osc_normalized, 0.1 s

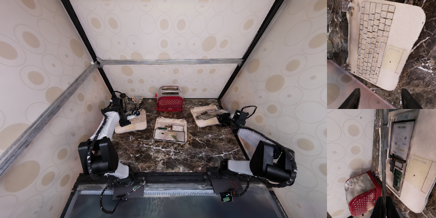R 368 -375 143, 83 12 -54, -52 -13 -84, 4. L 365 347 156, 39 4 -92, -87 -31 -38, 60. Camera -74 93 799, 64 -4 -77, -6 -100 0

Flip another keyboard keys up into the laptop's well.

[0.033, 0.018, 0.089, -0.018, 0.008, 0.015, 1.00, 0.000, 0.000, 0.000, 0.000, 0.000, 0.000, -0.26]
